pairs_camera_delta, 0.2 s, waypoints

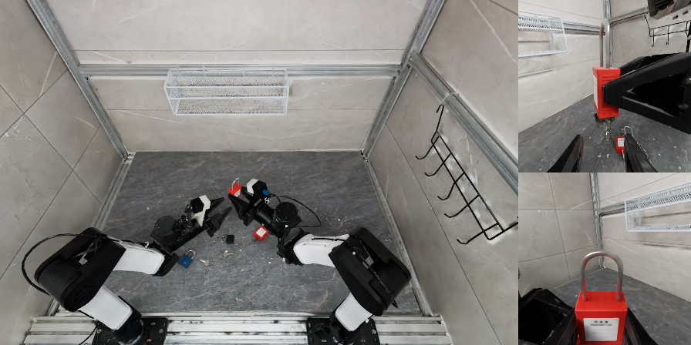R -68 64 771, -77 -55 32, 62 -54 58, 38. L -110 104 791, 78 -53 32, 62 65 -44, 40. Camera 880, 0 -65 -76

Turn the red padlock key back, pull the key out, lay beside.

R: position x=+0 y=+0 z=+0 rotation rx=+0.1 ry=+0.1 rz=-0.6 grip=-38 | L: rotation rx=-0.3 ry=-0.3 rz=+0.1 grip=+1
